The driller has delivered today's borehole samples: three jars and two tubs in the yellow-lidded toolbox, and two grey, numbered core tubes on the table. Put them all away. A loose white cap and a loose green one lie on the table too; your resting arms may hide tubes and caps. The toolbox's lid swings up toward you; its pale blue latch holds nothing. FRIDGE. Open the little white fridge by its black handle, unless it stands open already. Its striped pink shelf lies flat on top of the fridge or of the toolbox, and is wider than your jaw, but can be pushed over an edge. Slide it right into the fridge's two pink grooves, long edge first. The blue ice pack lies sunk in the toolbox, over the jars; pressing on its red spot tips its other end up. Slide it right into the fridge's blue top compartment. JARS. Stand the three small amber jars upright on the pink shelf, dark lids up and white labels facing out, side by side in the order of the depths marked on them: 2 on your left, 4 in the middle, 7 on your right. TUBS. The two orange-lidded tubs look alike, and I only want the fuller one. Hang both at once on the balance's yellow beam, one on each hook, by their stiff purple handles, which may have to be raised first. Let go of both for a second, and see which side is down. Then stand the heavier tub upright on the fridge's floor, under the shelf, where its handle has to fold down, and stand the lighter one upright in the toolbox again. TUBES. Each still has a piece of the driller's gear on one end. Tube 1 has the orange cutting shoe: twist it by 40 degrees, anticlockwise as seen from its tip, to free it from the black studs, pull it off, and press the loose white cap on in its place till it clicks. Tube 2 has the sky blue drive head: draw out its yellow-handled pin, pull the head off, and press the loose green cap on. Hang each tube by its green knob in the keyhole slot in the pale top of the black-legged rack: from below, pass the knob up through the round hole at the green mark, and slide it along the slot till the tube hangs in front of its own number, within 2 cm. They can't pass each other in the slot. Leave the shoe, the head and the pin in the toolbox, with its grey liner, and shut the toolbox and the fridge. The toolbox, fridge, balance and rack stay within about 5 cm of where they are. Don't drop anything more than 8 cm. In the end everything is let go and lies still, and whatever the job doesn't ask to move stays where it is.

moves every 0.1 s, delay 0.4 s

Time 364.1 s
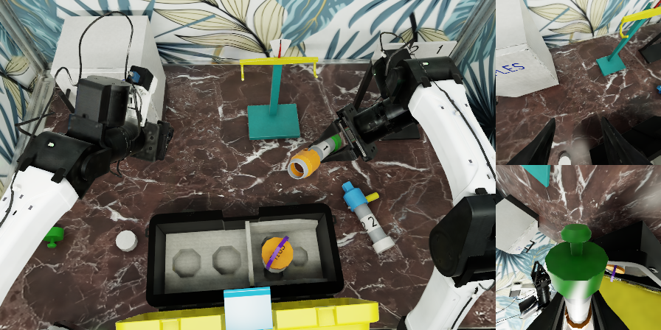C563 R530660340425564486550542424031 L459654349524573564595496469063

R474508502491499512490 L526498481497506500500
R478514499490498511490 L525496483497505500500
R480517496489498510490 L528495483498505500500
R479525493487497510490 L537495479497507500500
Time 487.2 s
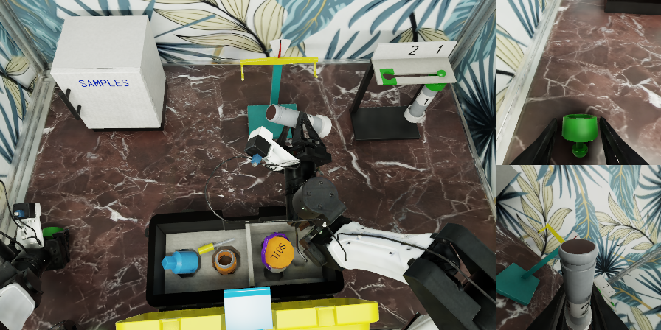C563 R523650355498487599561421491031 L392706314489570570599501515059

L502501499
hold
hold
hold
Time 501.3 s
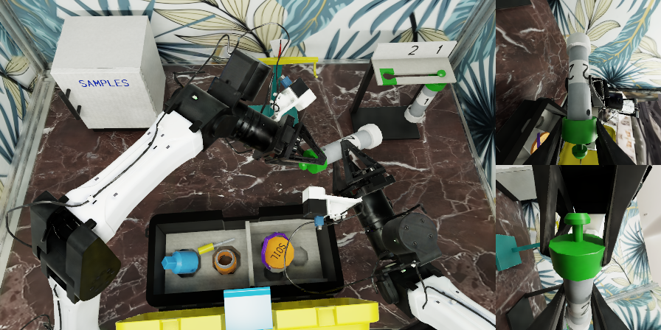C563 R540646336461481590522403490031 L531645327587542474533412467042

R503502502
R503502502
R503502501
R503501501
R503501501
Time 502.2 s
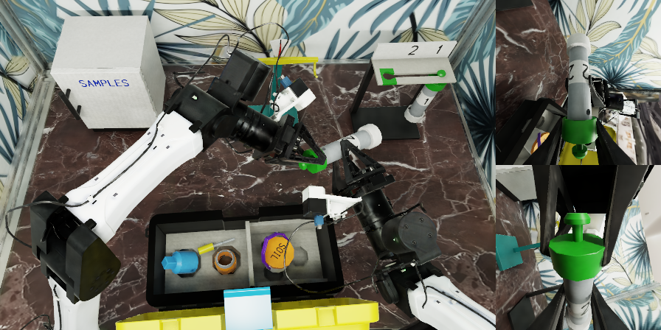C563 R540646337461482590523403491031 L531645328587543475534412467042

R502500501 L500500498
hold
hold
hold
hold
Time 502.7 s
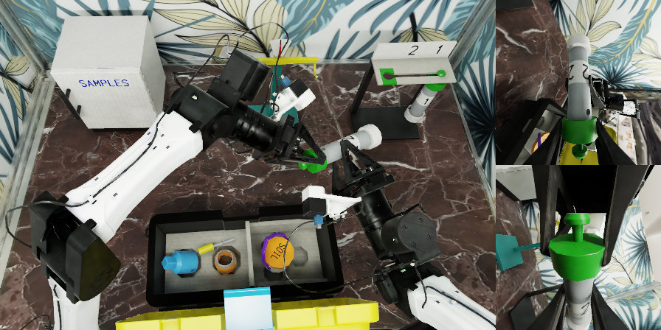C563 R540646337461483591523403491031 L531645328587543475534412467042

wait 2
L500500499499500500529
L500500499499500500529
L500499500500500500522
R495503497500496498490 L502497502
R494504496500495498490 L502496503503501497500
R494504496500495498490 L502496503503501497500
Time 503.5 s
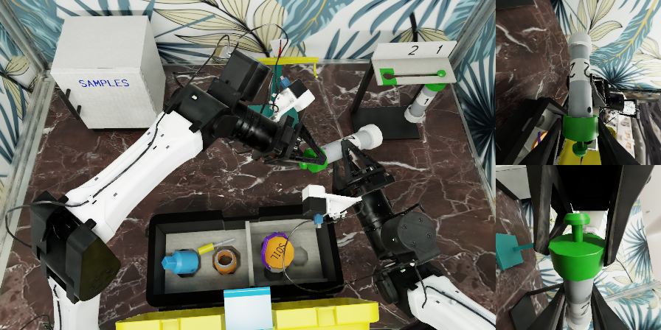C563 R541646337464482592523403491031 L530646327586544474535412468058

R494504497500496498490 L502496503503500497500
R495504497500497498490 L503497502503500498500
R497504498 L502498502
R499504498
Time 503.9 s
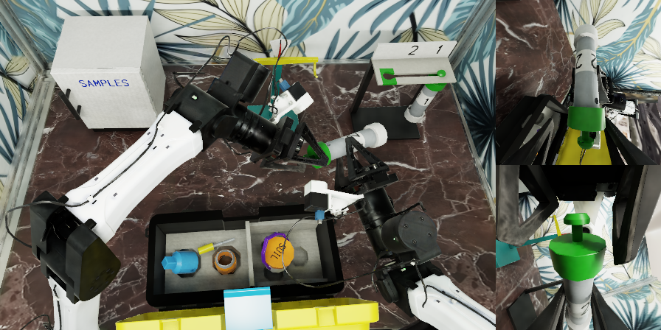C563 R542645338466482592524403490031 L530646326586544473536412470069

R500504499 L489495505501497500500
R500503499 L479490507501495500500
L469484506504493500500
L462477505507492499500
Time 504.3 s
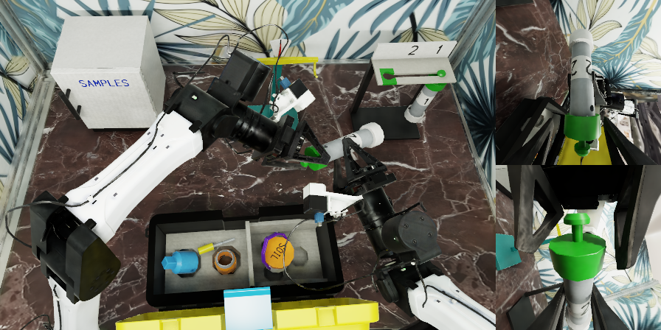C563 R541645337463482591523403490031 L530645327586543474534412468069

R511507508498500505490 L470477491513495500500
R521514517496500510490 L481481480519499502500
R521516518495500511490 L491490481518500503500
R520517519494499515490 L496495479519501504500
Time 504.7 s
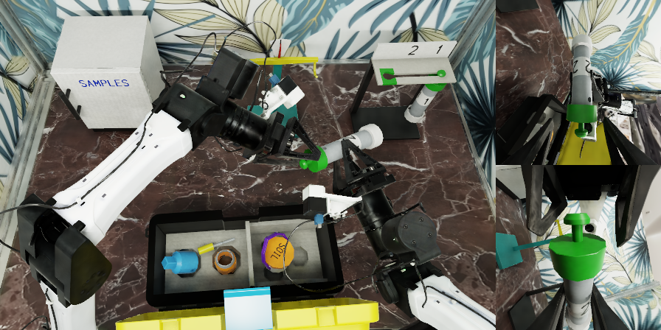C563 R541646337462483591522403491031 L525643328588543478535412469069

R519512518495498519490 L497498479519501505500
R519510519495498519490 L497499482518501505500
R518510519494500522490 L496493478522501505500
R514505519494501525490 L494492474525501505500
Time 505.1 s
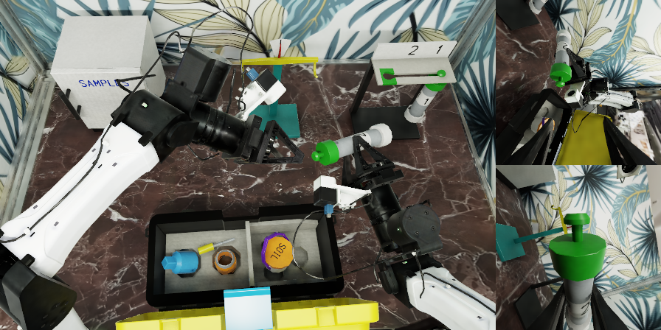C563 R548652342467485593527404495031 L518635323589544486534417456069

R512503520493502528490 L493492470528502506500
R512503520492504529490 L493490470529502505500
R512504519491506529490 L493491474530501505500
R513507520489508529490 L492495476530500506500
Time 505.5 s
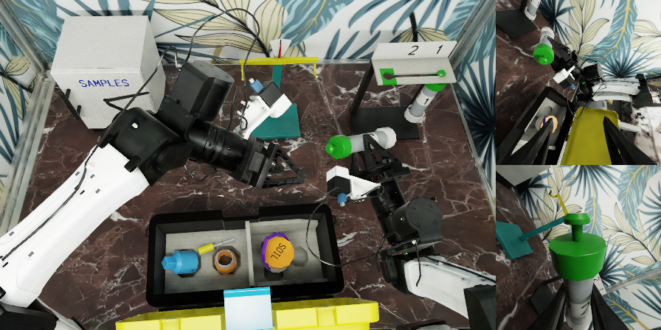C563 R554659348471489595542409503031 L518633314587549491535427441069

R513511520487509529490 L493496478530499506500
R513516521485509528490 L493495480530499506500
R513523519484508528490 L493495481530499506500
R512528517483508528490 L492495483531498506500
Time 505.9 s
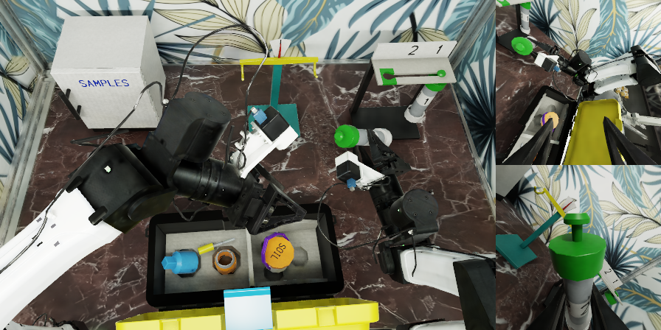C563 R557662352476491597563422508031 L516627301585552499532446422069

R511532514483507529490 L491497484531498506500
R511533512483506529490 L491497485531498506500
R511534509484505529490 L491496488531497505500
R511535507485504529490 L492496489531497505500
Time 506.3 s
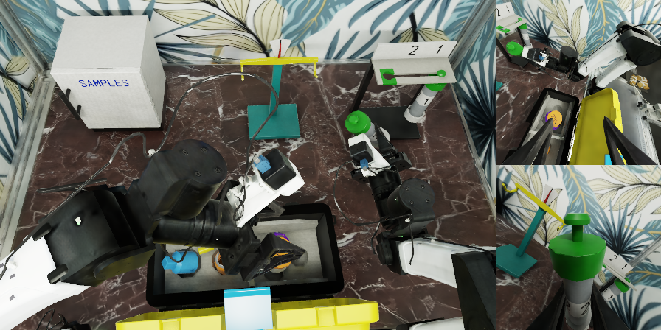C563 R560664357485496599580441510031 L515624289584554509528471408069

R511536506486504530490 L491496490531497504500
R510537506486503530490 L492495491531496504500
R511531517489503526490 L492495492531496503500
R513522528493503521490 L492493492531496503500
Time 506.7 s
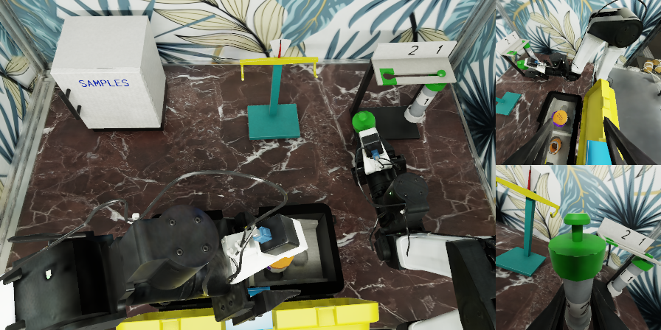C563 R563673359489507599593465513031 L513622278583553519523499403069

R512511536498503514490 L491494493532496503500
R510505535500503509490 L491492493532496502500
R508503530501502505490 L491493493532496502500
R507502527501502504490 L492493493531495501500
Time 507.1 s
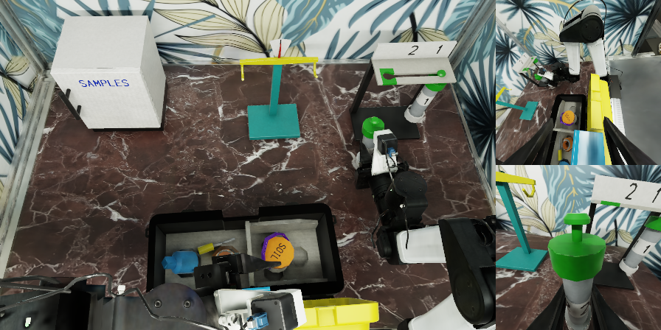C563 R567683361491517598599491511031 L511621269583549528517526405069

R506503518501502503490 L492496493531495501500
R504503511 L492498493531495501500
R502504505 L492500493531495501500
R502502505 L492501493531495500500
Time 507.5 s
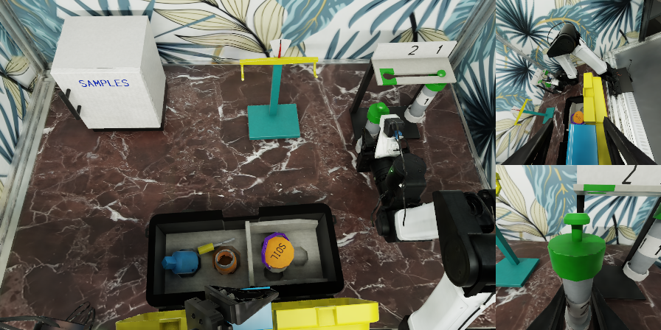C563 R571685372493516598600498507031 L509620260584541536510553416069

R502501505 L492504494530495499500
R502501505 L492506494530495499500
R502501504 L493507494530496498500
R501500502 L493508493529496498500
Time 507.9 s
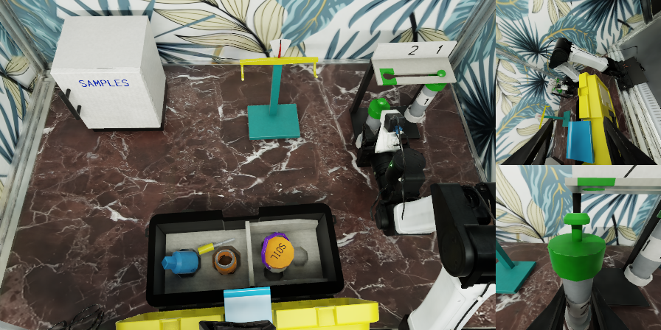C563 R571686374494516598600499507031 L508622253584532543505575434069

L493510494528496498500
L494511494527496497500
L494512494527496497500
L493512493526496496500
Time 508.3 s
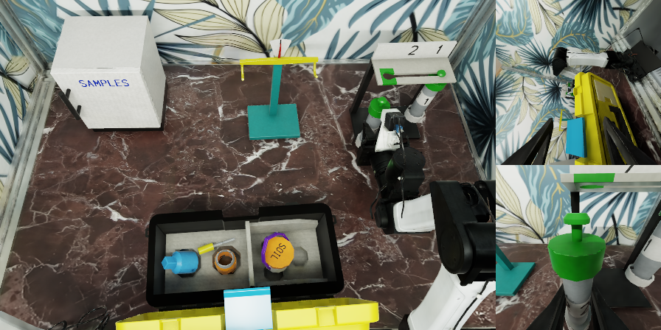C563 R572686375494516599600500506031 L506628247586521547500592460069

L495501497517496496500
L495500498515496496500
L495499499513496496500
L494508496514497498500
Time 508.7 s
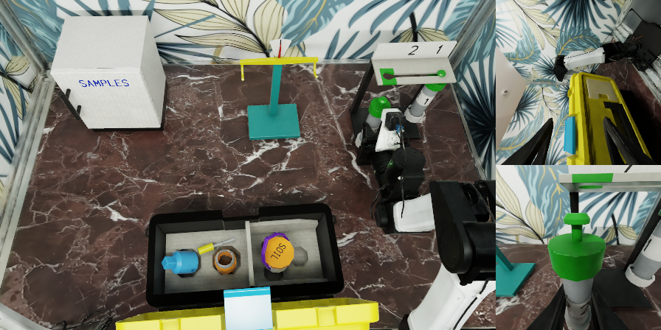C563 R572686375494516599600501506031 L505638243587508548497599490069

L496507498510497499500
L495499506505497497500
L495495511502497497500
L496499513502497499500
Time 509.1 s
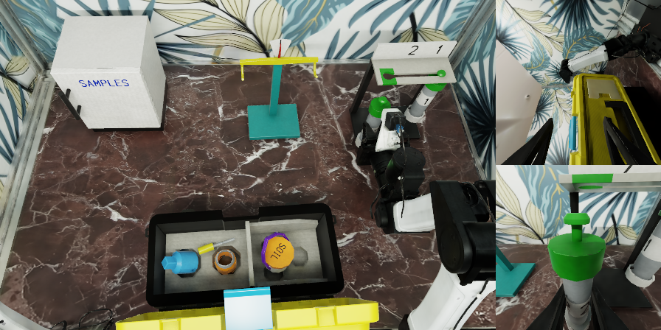C563 R572686375494516599600501506031 L504641240588497548498600509069

L497500513503498500500
L497501513
L498503511503499500500
L499504509
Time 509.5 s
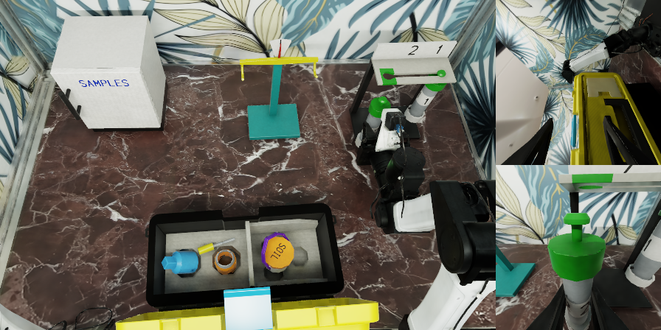C563 R572686375494516599600501506031 L503642240587493548499599516069

L500504506
L500503504
L499502503
L499502503
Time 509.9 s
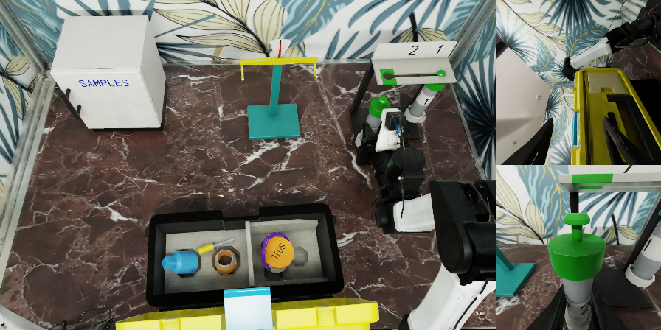C563 R572686375494516599600501506031 L503641244587491549500598519069

L499503503
L499503503
L499503503
L499502503
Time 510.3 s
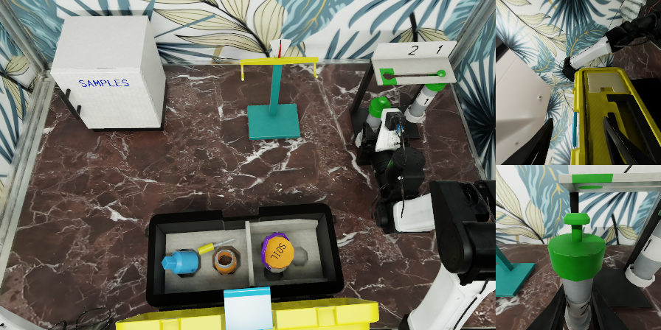C563 R572686375494516599600501506031 L503642244587491548500598520069

L500501502
hold
hold
hold
hold
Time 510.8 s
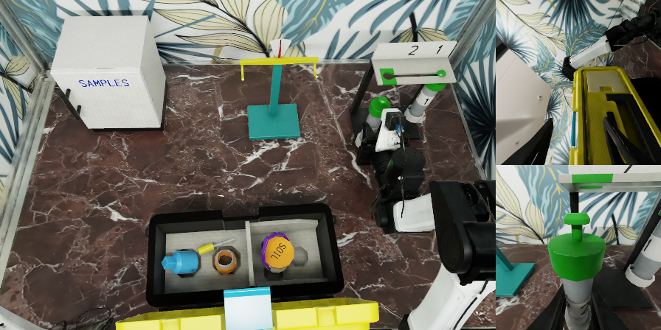C563 R572686375494516599600501506031 L503642245587491549499598520069

R501500506 L500500500500500500460
R503499512501500500490 L500500500500500500460
R504499516 L500500500500500500478
R506501517501501500490
R506501516501501500490
R506502516501501500490
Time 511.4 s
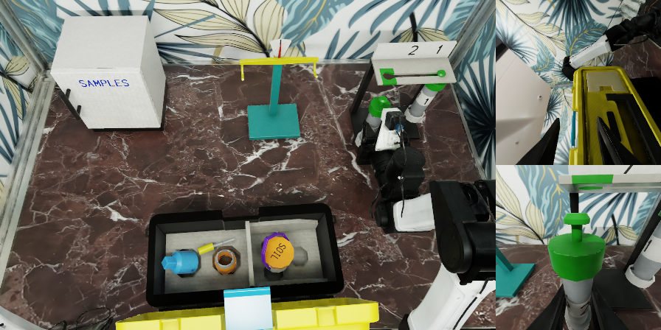C563 R572685376494515599600501506031 L503642245587491549499598520041

R506501515501501500490 L500498509499497499500
R506499516502501500490 L499496517499494499500
R504499510 L499496515499495499500
R503498507 L499495514498495498500
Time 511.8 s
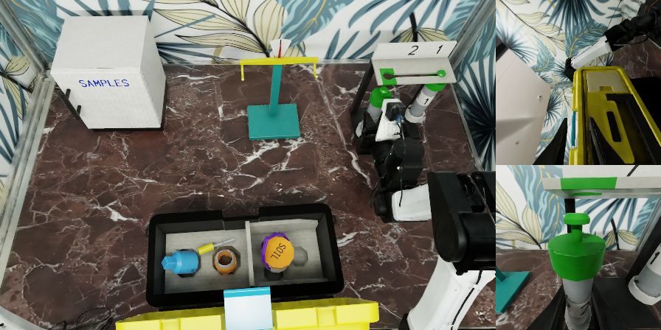C563 R573684382495512599600501505031 L503642245587491549499598520029

R503497503501500500490 L499496513499496499500
R503496504 L500496514499495499500
R503498503 L500496509499497499500
R503499501 L500497506500498499500
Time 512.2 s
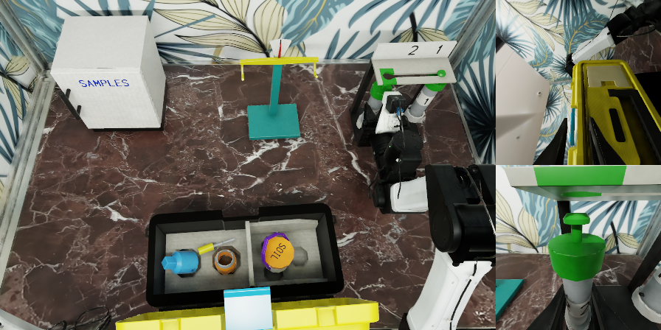C563 R574684386495510599600501505031 L502641249584490554499598519029

R503501500 L500497506500498499500
R503502500 L500497508499497499500
R503502500 L500497508500497499500
R502501500 L500496508500497499500
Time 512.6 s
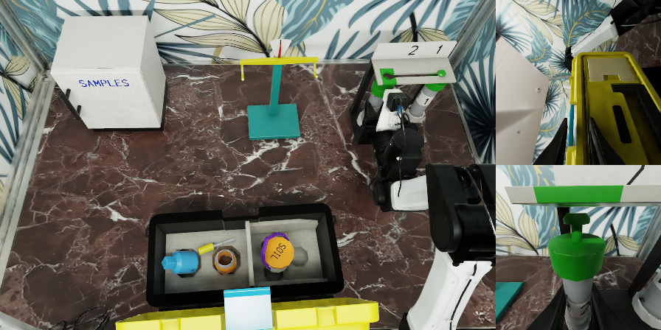C563 R574682387495508600600501505031 L502641253581490558499598518029

R502501500 L500496507
L500497504
L500497503
L499497502
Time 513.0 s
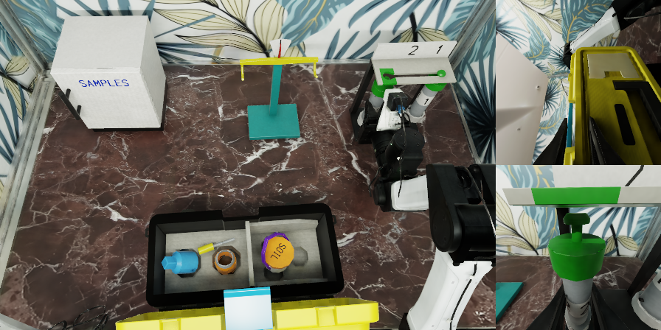C563 R574682387495508600600501505031 L502641256579490561499598518029

L499497502
L499497502
L499497502
L499498502
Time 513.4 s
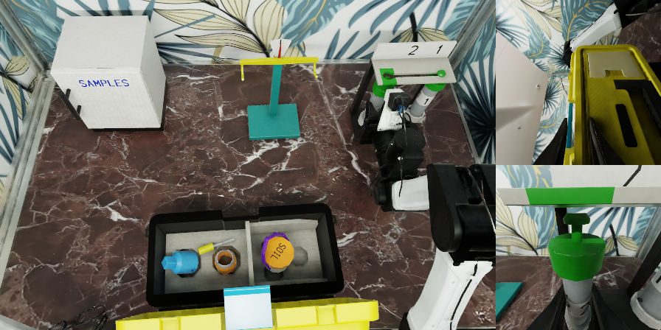C563 R574682387495508600600501505031 L502640257578489561499598518029

L500498501
hold
hold
R499496501 L500499501500499501478
R499493501502500500490 L500499501500499500478
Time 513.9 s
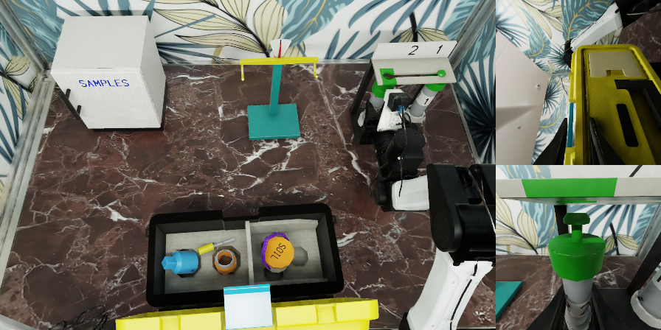C563 R574683387495509599600501505031 L502640257578489561500598518029

R499491501 L500499501500499500489
R498488501503500500490 L501500500499499500495
R498486501504500500490 L500500500499499500495
R498484502504500500490 L500500500499499500495
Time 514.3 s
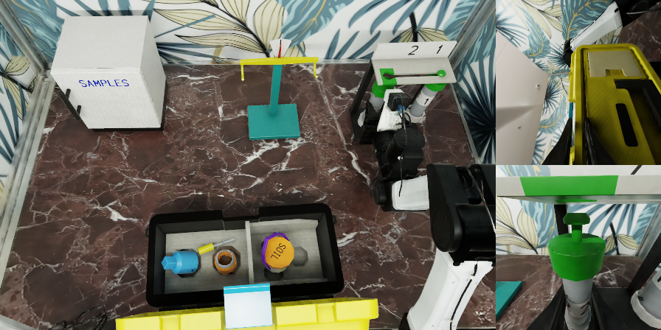C563 R574683387495509599600501505031 L502640257578489561500598518015

R498482501505500500490
R498480501505500500490
R498481501505500500490
R497482501505500500490
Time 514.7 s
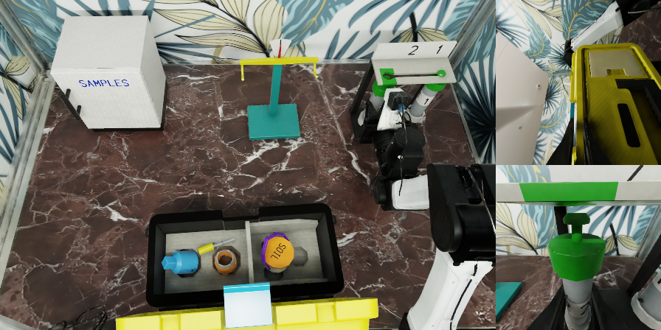C563 R574682388495509599600501505031 L502639257578489561499598519012

R497482500505500500490
R497483500504500500490
R498484499504500500490
R498484499504500500490
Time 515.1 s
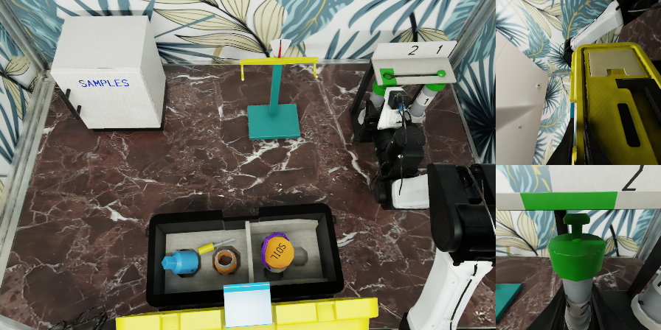C563 R574682388495508600600501505031 L502639258578489562499598518012

R499485500504500500490
R499486500504500500490
R500487500504500500490
R500487500504500500490
